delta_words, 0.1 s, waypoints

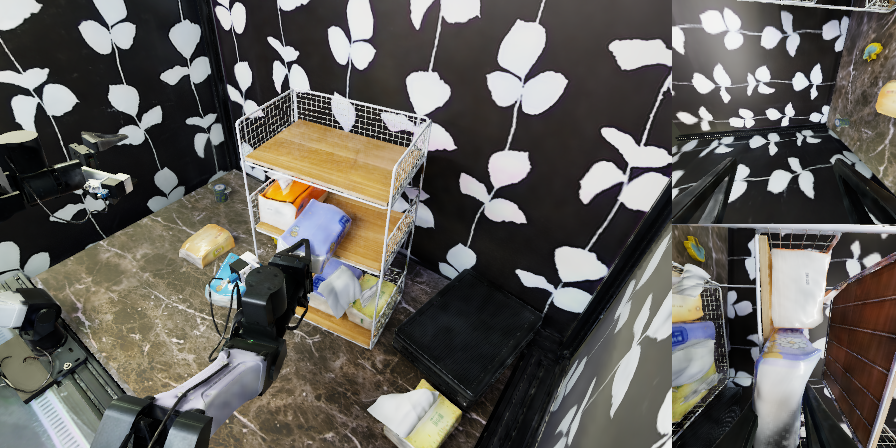R -59 532 549, 26 2 96, -1 -100 2, 36. L -450 449 745, 62 14 77, -9 99 -10, 95. Camera 800, 0 64 77, 100 0 0

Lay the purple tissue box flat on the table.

R left 2 up 1 away 2 tipaway 0 close 36 L right 0 tipaway 0 open 1
